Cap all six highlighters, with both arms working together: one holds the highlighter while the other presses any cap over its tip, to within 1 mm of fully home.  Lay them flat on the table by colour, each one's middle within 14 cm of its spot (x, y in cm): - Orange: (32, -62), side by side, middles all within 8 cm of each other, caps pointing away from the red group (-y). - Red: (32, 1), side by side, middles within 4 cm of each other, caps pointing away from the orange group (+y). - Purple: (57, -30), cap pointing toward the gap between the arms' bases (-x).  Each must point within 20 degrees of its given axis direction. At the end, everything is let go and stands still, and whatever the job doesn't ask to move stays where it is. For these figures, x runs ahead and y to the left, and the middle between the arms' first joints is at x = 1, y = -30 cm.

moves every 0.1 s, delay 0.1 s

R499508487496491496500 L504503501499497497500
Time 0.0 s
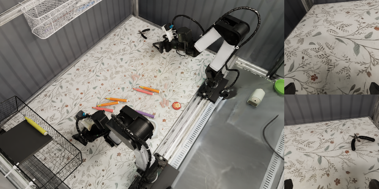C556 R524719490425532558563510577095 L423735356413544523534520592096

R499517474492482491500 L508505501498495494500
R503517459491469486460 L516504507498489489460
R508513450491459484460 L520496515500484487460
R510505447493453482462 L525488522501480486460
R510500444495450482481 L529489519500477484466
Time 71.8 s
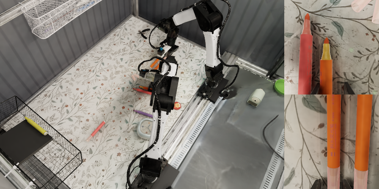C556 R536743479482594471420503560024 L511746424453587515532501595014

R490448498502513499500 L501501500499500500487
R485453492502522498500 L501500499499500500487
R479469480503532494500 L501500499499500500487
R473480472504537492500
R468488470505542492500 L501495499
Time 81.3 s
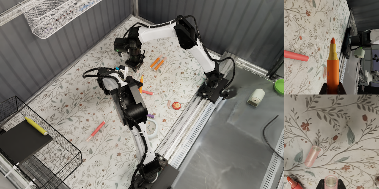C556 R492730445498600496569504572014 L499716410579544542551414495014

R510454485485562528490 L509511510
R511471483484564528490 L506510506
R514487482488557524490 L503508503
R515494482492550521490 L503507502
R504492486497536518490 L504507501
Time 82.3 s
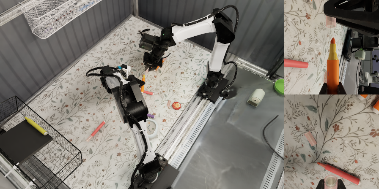C556 R506724437466594501593534490014 L502719412580544541550413496014

R495488501502502507490
R495487501502502507490
R495488500502501506490
R496493500501500504490
R498499500
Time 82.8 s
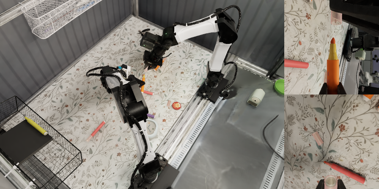C556 R504720437460591504591541489014 L502719412580544541550413496014

hold
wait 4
R500501498
R499502496
R498503494498499500490
R497504492
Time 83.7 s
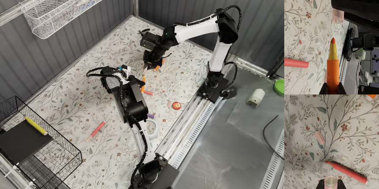C556 R504720437459591504591541490014 L502719412580544541550413497014

R496505491497499500490
R497505490496499500490
R497506490496499499490
R497507490496498499490
R498507491496498499490
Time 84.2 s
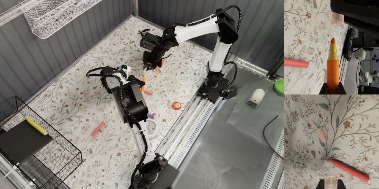C556 R503720435458591503590542490014 L502719412580544541550413497014

R498507492496499499490
R499508493497499498490
R499508493497499498490
R499507494497499498490
R499507495497499498490
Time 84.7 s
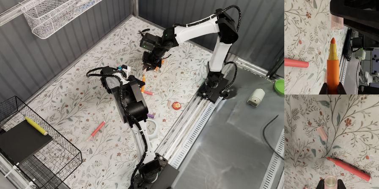C556 R503721434457591502590542490014 L502719412580544541550413497014

R500506495498499498490
R499503497
R499500498
hold
hold
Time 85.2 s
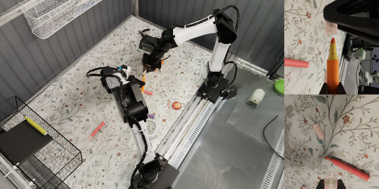C556 R503722433459591499591541490014 L502719412580544541550413497014

hold
R499498499
R499498498
R499498496499500500490
R499498494
R499498492
R499498490
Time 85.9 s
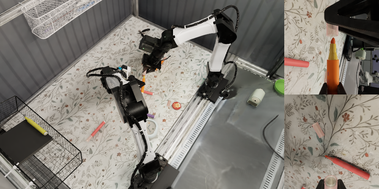C556 R503722432459591499591541489014 L502720412580545540550414497014

R499498488 L500498501
R499498488 L500498501
R499498485500499500490 L499497502
R499498483499499500490 L498497503502500500490
R499497479496496500490 L497496506505500501490
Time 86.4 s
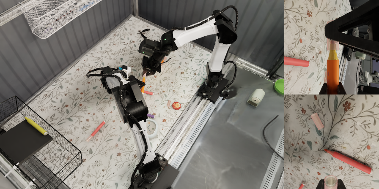C556 R502722426459591498591541489014 L502720412580545540550413498014

R500497476494494500490 L496495509506500502490
R501497475493493500490 L495494510508500503490
R501497472492491500490 L494494512509500503490
R501496469491491499490 L494493513509500503490
R501496467490490499490 L494493513510500504490
R502496464489489499490 L493493515511500504490
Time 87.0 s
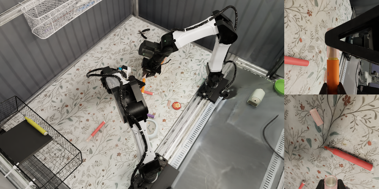C556 R502722425459591498591540488014 L502720411580545540550413499014

R502496462488489500490 L493492516512500504490
R502496461488488500490 L492492516512500505490
R502496459487487500490 L492491517513500505490
R502495459487488500490 L492491517513500505490
R502495459487488500490 L492491517513500505490
R502495459487488500490 L492491517513500505490
R502495459487488500490 L492491517513500505490
R502495459487488500490 L492491517513500505490
R502495460487488500490 L492491518513500505490
R502495460487487500490 L492491518513500505490
R502495460487488500490 L492491518513500505490
R501495473492491500490 L493492514510500504490
R500496487497495501490 L495494510508500503490
R499497496499497501490 L497496506505500501518
R498497506502500501490 L499497503503500500518
R498497505 L497496500502500499515
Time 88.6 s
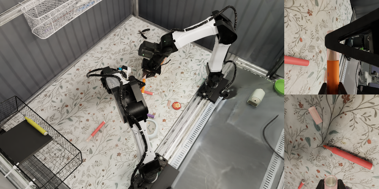C556 R502723424460591497591540488014 L502720412580545540550414498030

R498497506 L496495495499501498500
R499497505 L485487495500497501500
R499497506 L474478497501494504500
R509498515503503497490 L469471501499483513506
R520499524503505493490 L469463504498475521506
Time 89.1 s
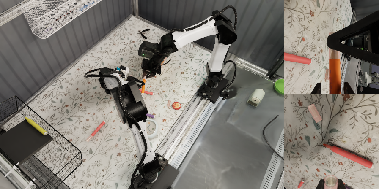C556 R502723424460591497591540488014 L497718410577547543552414503033

R536499542502511488490 L482458503494468527500
R548498556501516484490 L490461506490464529500
R554495564501518484490 L495470509487460529500
R556494565500518485490 L492477510485457528500
R559502563498518484490 L488488511484454527500
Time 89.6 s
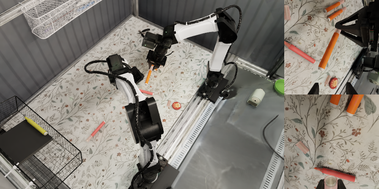C556 R518724448476597504590523464014 L500702410534575557573441535036

R561510562497517483490 L484493512484453527500
R561521557495516482490 L486510512482453525500
R560531553493514482490 L487531510480453523500
R550537539493510483490 L491563503474454519500
R541535526493506486490 L495580496470456517500
